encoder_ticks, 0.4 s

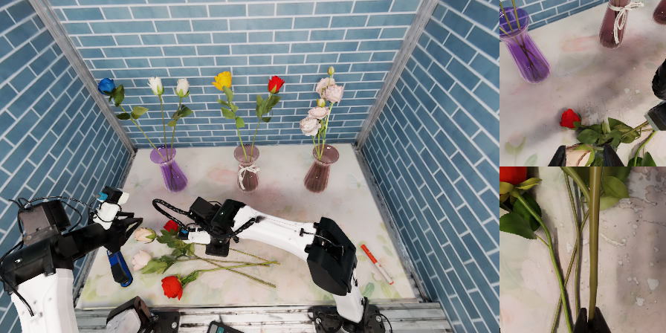R joints 61 116 97 -56 -7 -24, 202 97 114, 2 29 -96, 100 -7 0, 4. L joints 29 51 64 -69 43 45, 221 295 287, 68 -40 -61, -51 -86 0, 29. Camera -60 -25 846, 63 0 -78, -2 -100 -2
2745,3364,3155,1411,1974,1773,4,2376,2624,2775,1264,2540,2560,29

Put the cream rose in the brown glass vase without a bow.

2723,3322,3122,1433,1990,1776,0,2376,2624,2775,1264,2540,2560,28
